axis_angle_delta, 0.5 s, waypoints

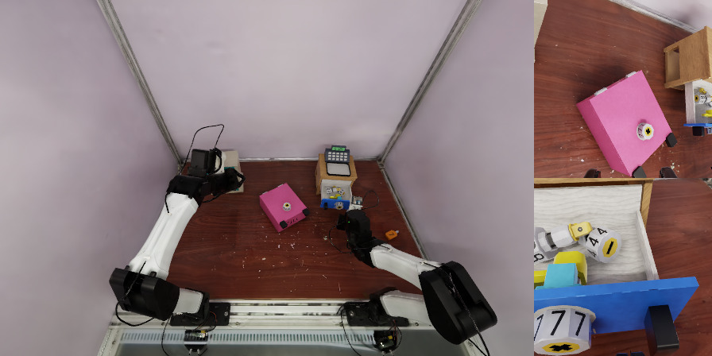R 347 -267 102, 88 -19 -43, -20 -98 1, 0. L 368 174 289, 61 -46 -65, -4 -83 55, 35. Camera -112 59 873, 64 1 -77, 0 -100 -2

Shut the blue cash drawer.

right position: 1.9 0.1 0.5; rotation: 0.05 -0.86 0.51 1.2
left position: 0.0 0.0 0.0; gripper: 3.6
